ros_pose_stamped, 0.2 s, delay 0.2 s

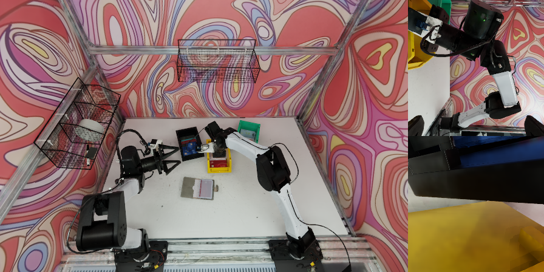R 463 -15 33, 38 6 -92, 92 4 38, 0. L 314 170 211, 34 -94 -4, 3 -3 100, 90. Camera -130 61 878, 64 -1 -77, -1 -100 0
right_pose: {position: {x: 0.4631, y: -0.0150, z: 0.0332}, orientation: {x: 0.676, y: 0.710, z: 0.155, w: 0.120}}
right_gripper: {position: 0.0000}
left_pose: {position: {x: 0.3138, y: 0.1700, z: 0.2115}, orientation: {x: 0.709, y: 0.130, z: 0.113, w: 0.684}}
left_gripper: {position: 0.0903}

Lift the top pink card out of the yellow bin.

right_pose: {position: {x: 0.4452, y: -0.0167, z: 0.0280}, orientation: {x: 0.678, y: 0.714, z: 0.137, w: 0.108}}
left_pose: {position: {x: 0.3138, y: 0.1700, z: 0.2117}, orientation: {x: 0.709, y: 0.129, z: 0.114, w: 0.684}}
left_gripper: {position: 0.0910}
